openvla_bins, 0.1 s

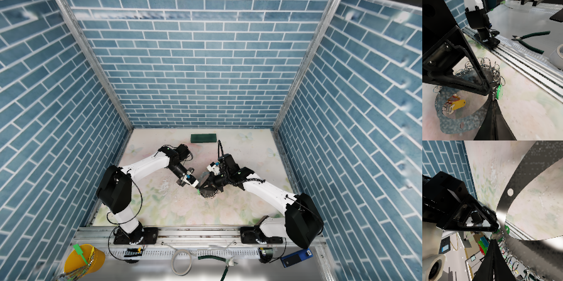R -43 229 752, -84 42 34, 54 60 59, 1. L -73 233 771, 67 72 18, -65 68 -35, 1. Camera 894, 1 -65 -76

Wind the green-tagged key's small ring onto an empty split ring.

128 127 128 128 128 128 1 128 128 128 128 128 128 0
